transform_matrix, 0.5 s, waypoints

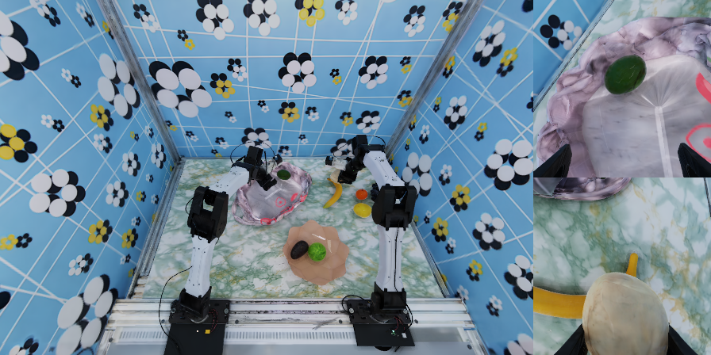R 540 -279 95, 30 16 -94, 90 -39 22, 58. L 535 65 104, 50 -44 -75, -81 -55 -21, 93. Camera -123 72 888, 64 0 -77, 0 -100 -1
right matrix: 0.327 0.895 0.302 0.540 0.909 -0.385 0.157 -0.279 0.257 0.224 -0.940 0.095; gripper: 0.058
left matrix: 0.317 -0.809 0.496 0.535 -0.709 -0.549 -0.443 0.065 0.630 -0.211 -0.747 0.104; gripper: 0.093

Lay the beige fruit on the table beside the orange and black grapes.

right matrix: 0.281 0.886 0.368 0.558 0.909 -0.369 0.194 -0.354 0.308 0.280 -0.909 0.117; gripper: 0.018
left matrix: 0.257 -0.827 0.500 0.545 -0.709 -0.513 -0.483 0.057 0.656 -0.231 -0.719 0.114
